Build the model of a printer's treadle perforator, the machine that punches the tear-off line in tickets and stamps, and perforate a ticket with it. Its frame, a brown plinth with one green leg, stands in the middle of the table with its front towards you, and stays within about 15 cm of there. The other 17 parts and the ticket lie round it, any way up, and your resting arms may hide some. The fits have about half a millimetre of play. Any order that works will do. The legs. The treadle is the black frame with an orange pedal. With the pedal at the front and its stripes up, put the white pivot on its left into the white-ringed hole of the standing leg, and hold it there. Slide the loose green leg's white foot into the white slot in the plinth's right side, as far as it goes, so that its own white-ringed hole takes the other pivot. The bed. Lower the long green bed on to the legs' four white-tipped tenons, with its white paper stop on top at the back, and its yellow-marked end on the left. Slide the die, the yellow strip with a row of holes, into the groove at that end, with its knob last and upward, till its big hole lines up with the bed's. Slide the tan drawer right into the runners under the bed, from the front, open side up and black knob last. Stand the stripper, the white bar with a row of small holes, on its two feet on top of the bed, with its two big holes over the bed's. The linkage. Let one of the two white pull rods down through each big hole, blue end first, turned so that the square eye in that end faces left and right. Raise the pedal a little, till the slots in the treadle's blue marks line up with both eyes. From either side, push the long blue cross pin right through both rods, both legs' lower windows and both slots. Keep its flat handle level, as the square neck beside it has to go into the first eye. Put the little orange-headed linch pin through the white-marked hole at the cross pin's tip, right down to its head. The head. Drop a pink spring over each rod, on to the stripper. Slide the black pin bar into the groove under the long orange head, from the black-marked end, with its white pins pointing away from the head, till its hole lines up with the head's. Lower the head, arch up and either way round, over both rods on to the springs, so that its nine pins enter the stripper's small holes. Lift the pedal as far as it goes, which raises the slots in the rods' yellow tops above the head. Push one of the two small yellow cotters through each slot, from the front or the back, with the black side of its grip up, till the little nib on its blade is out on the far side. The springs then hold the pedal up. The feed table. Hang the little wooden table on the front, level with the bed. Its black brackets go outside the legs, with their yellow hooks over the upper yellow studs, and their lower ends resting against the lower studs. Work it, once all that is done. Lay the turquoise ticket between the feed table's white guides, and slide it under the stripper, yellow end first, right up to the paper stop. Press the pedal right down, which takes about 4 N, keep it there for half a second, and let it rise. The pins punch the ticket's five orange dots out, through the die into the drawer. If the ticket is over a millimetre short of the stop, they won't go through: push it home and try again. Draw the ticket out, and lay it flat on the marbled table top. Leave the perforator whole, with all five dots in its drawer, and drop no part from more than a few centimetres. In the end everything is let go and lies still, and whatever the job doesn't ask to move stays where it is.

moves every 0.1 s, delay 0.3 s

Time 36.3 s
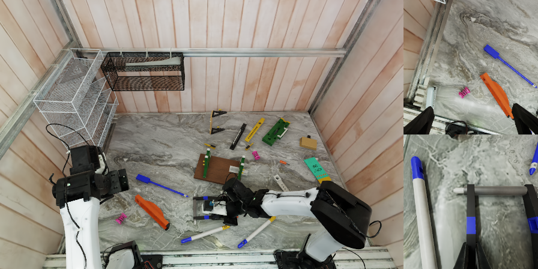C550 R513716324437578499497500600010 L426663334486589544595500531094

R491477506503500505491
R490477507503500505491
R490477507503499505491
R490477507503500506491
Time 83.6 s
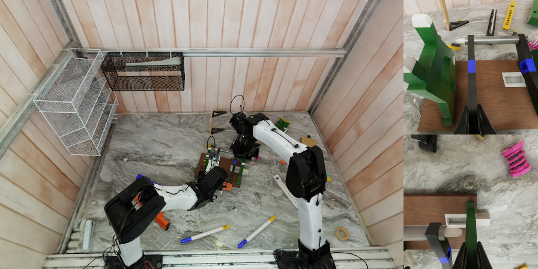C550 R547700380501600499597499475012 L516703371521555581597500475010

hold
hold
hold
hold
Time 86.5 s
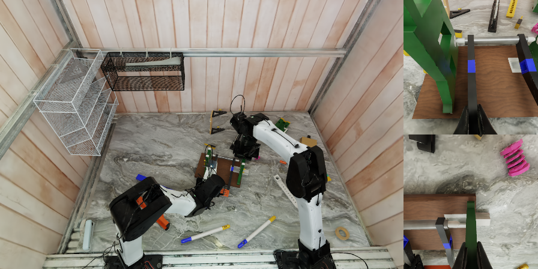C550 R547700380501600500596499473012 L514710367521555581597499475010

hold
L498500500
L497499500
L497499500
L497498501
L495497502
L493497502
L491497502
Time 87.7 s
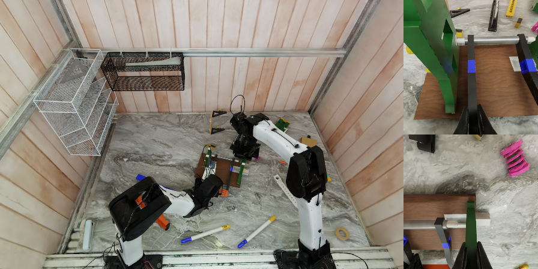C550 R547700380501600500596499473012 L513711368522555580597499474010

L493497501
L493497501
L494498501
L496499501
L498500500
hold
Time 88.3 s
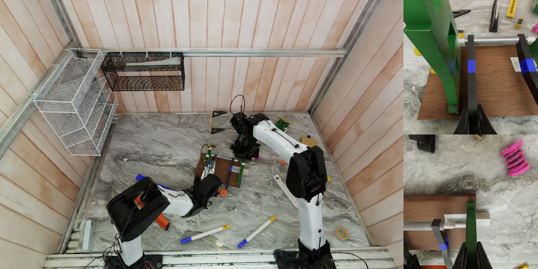C550 R547700380501600500596499473012 L512710368522555580597499474010

hold
hold
hold
L502499499
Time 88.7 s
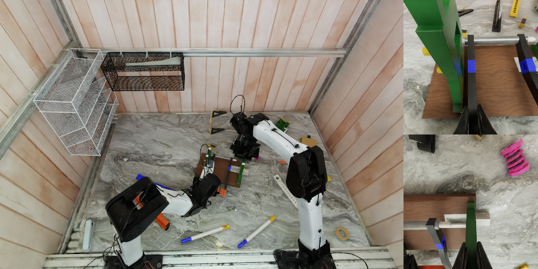C550 R547700380501600500596499473012 L511710368521555581597500475010

L502499500
L502499500
L502500500
hold
R495500501 L502499500
R490500502499499500490 L502499500
R491500502
R487500504
R484500504
R482500505
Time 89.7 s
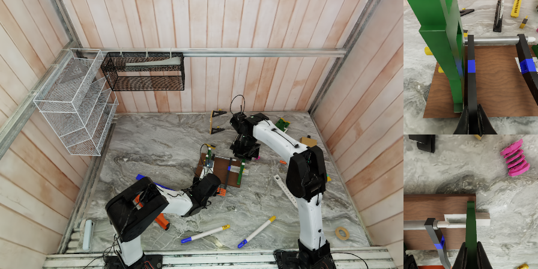C550 R547700380502600499596498474012 L511710368520555581597500476010

R482500505
R479500505501499503490
R476500506502499504490
R474500506502499504490
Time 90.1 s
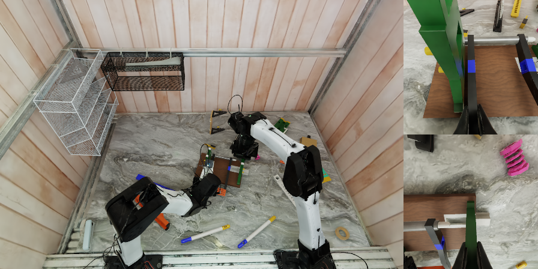C550 R547700380504600498596495474012 L511710368520555581597500476010

R474500506502499504490
R475500506503499504490
R476500505503499505490
R476500505503499505490
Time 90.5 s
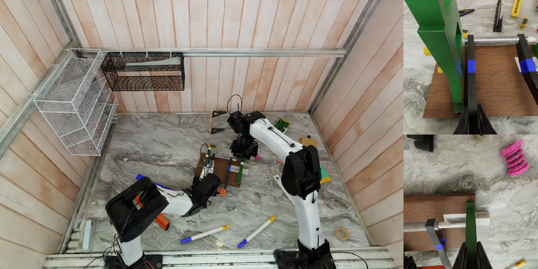C550 R547700380505600496596494474012 L511710368520555581597500476010

R476500505503499505490
R477500505503499505490
R477500505503499505490
R476500505503499505490
R476500505503499505490
R477500505503499505490
R477500505503499505490
R476500505503499505490
R476500505503499505490
R500500500500500500490
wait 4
R499500500501500502490
R500501499501499504490
R500500500501499503490
hold
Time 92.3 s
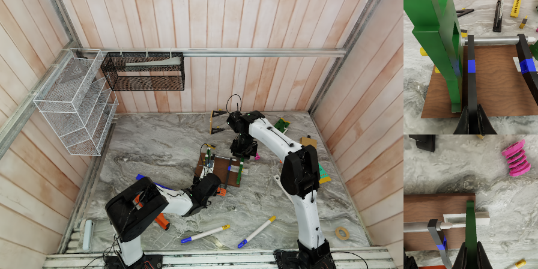C550 R546700380505600496596494474012 L511710368521556581597500476010

R498500502
R499500502
R498501501
R497502501
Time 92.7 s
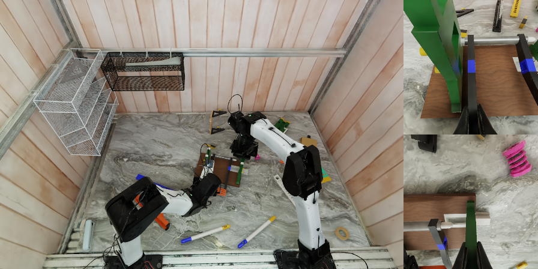C550 R547700380503600497597496474012 L511710368521556581597500475010

R496501500
R496501500
R494501500
R491501500
R488500502
R485500503
R482500504
R480500504
R479500504501499503490
R476500505501499504490
R474500505502499504490
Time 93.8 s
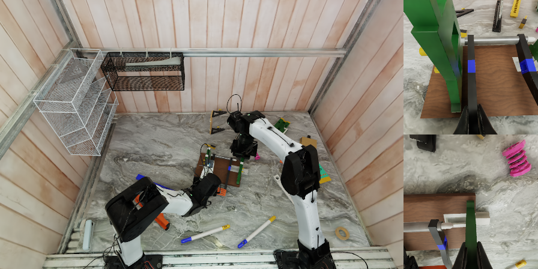C550 R546700380505600496596495474012 L511710368521556581597499475010

R473500505502499504490
R475501505502500504490
R476500504502500504490
R478500503502500504490
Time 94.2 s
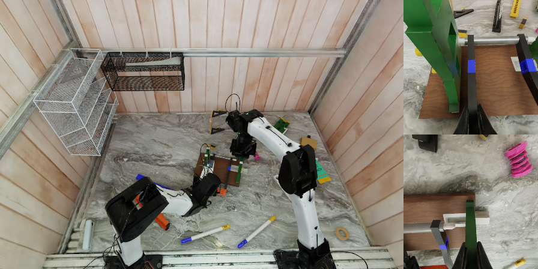C550 R546700381505600495597494475012 L511710368521555581597499475010

R479500502502500504490
R479500502502500504490
R479500502502500504490
R479501502502500504490
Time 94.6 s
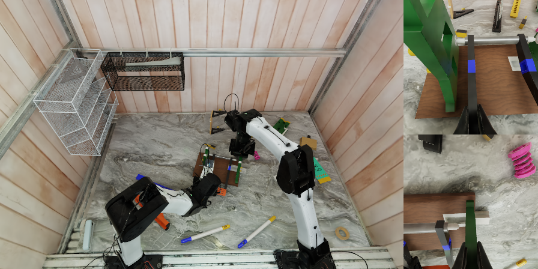C550 R545700382505600495597494475012 L511710368521555581597499475010

R479500502502500504490
R479500502502500504490
R479500502502500504490
R479500502502500504490
R479500502502500504490
R479500502502500504490
R500500500500500500490
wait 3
R495500501
R492500501500499502490
R490500502
R487500504501499503490
R484500504501499503490
R482500505501499504490
R483501503501499504490
R483501503501499504490
R484501502501499504490
R484501502501499504490
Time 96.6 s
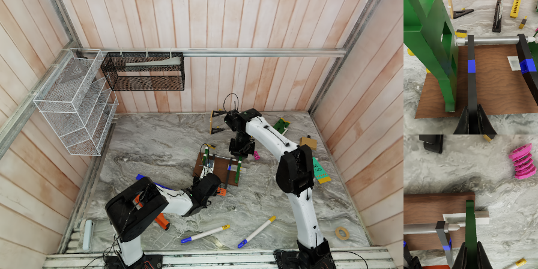C550 R544700382506600494597493476012 L511710368521555581597499475010

R484501502501499504490
R484501502501499504490
R484501502501499504490
R484500502501499504490
R484501502501499504490
R484500502501499504490
R484501502501499504490
R484501502501499504490
R484501502501499504490
R484501502501499504490 L497500501
R484500502501499504490 L494500502501499501491
R484501502501499504490 L494501502
R484500503502499504490 L491500503500498500491
R484501502501499504490 L489501504500497500491
R484500502501499504490 L489501503
R484500502501499504490 L491501502
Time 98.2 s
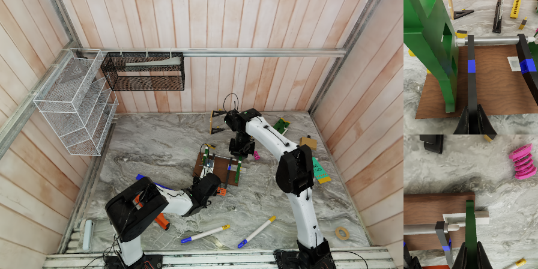C550 R544700382506600494597493476012 L511710369521555581597499476010

R485500503502499503490 L492500502
R486501502502499503490 L493500501
R487501502502499503490 L494500501
R487501502502500503490 L494500501
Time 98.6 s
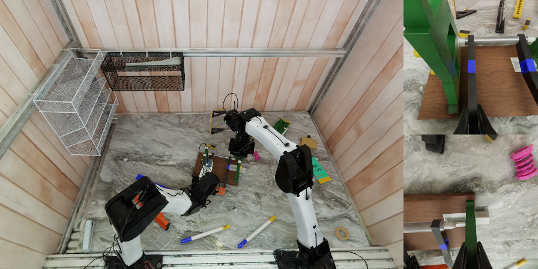C550 R544700382505600494597493476012 L510710369520555581597499477010

R488501502502500503490 L494500501
R488500502502500503490 L495500501
R488500502501500503490 L498500500
R488501502501500503490
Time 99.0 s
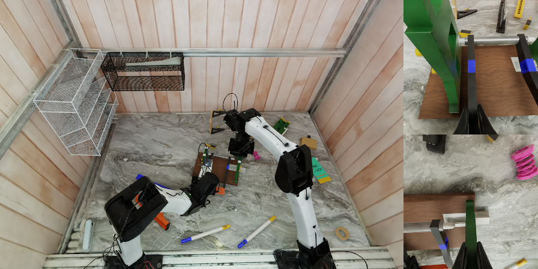C550 R544700382505600494597493476012 L509710369519555581597499477010

R489500502502499503490
R490501501501500503490 L502500499
R490501501501500503490 L502500499
R491501501501500503490 L502500499
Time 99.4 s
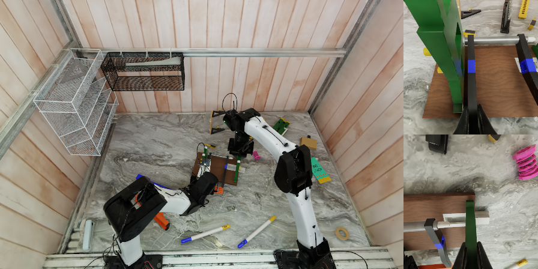C550 R543700382505600494597493476012 L507710370518555581598500479010

R491501501501500503490 L502500499
R491501501501500503490 L502499499
R491501501501500503490
R491500501501500503490
R491501501501500503490
R491500501501500503490
R491501501
R491500501
R491500501 L498500501
R491500501 L495499501
R491500501 L495499501
R492500501 L496499501
R493501501 L498500501
R493500501
R493500501
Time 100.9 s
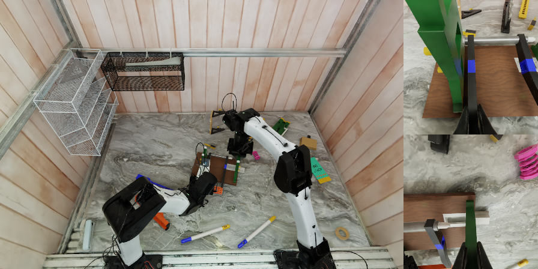C550 R543700382505600494597494476012 L507710370518555581598499478010

R493500501
R494500501
R494500501
R494501501
R494501501
R493500501
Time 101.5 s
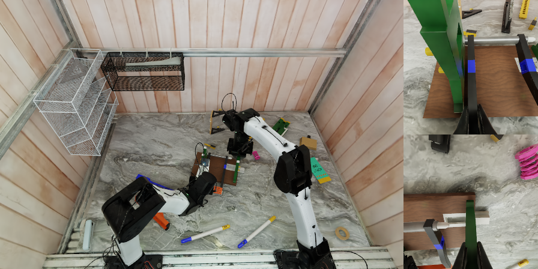C550 R543700382505600494597494476012 L506710370518555581598500478010

R494500501
R494500501
R493500501
R492501501501499503490
R490501502501498504490
R486501502501498504490
R483501503501498504490
R481500504501498504490
R481501503501499504490
R482501503500499504490
R482501503500499504490
R482501503500499503490
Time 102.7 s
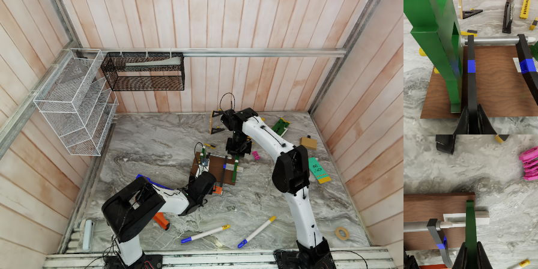C550 R541700383505600495597494476012 L506710370518555581598500479010

R487501501500500503490
R491501500500500503490 L500501499
R493501500500500503490 L500502498
R493501500500500503490 L500502498
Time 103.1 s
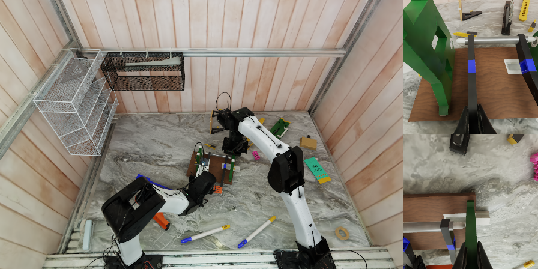C550 R537700384505600495597494477012 L506710370518554582598499479010

R494501500500500503490 L500501498
R494501500500500503490 L500501498
R494501500500500503490
R494501500500500503490
R494501500500500503490
R494501500
R494501500
R494501500
R494501500
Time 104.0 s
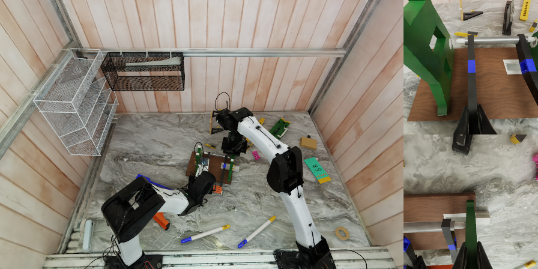C550 R537700384504600495597495477012 L506710370518555582598499479010

R497501500500499503490
R500501499501499503490
R499501500501499504490
R499500500500499503490
R499500501499499503490
R499501501499499503490
R497501501499499503490
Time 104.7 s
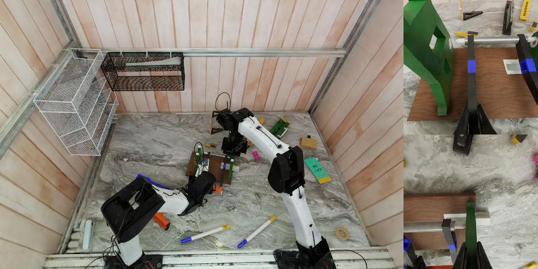C550 R537700384504600497597496477012 L506710370518555582598499479010

R496502500499498503490
R496502500499498503490
R496502500499499503490
R494501500499498503490
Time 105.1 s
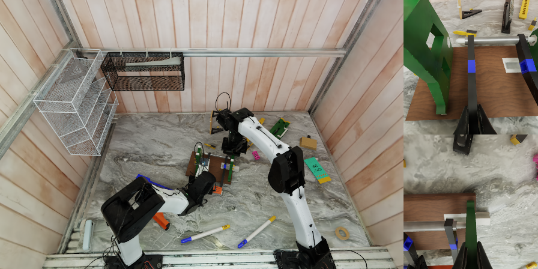C550 R537700384504600497597496477012 L506710370519556581598499478010

R493501501499498503490
R493501501499499503490
R493501500499499503490
R494501500499499503490
R495501500499499503490
R495501500499499503490
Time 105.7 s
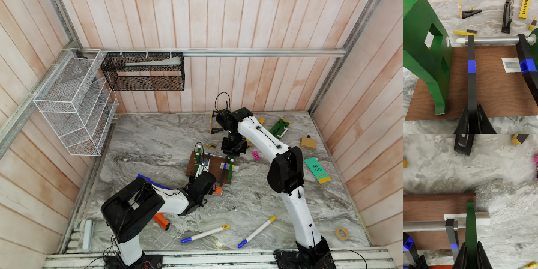C550 R536700384504600497597495477012 L506710370519556581598499478010

R495501500499499503490
R495501500499499503490
R495501500499499503490
R495501500499499503490
R495501500499499503490
R495501500499499503490
R495501500499499503490
R495501500499499503490
R493501500500499503490
R490501501500498503490
R489501501500498503490
R486501502500498503490
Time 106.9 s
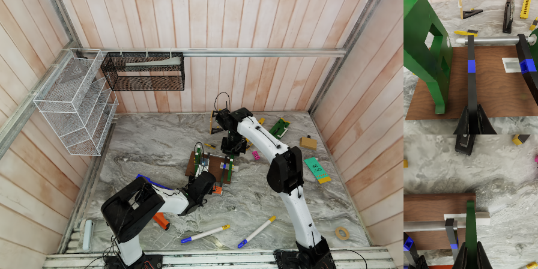C550 R536700384504600497597495477012 L506710370518555581598500479010

R485501502501499504490
R485501502501499504490
R488501502501499504490
R489501502501499504490
R489501502501499504490
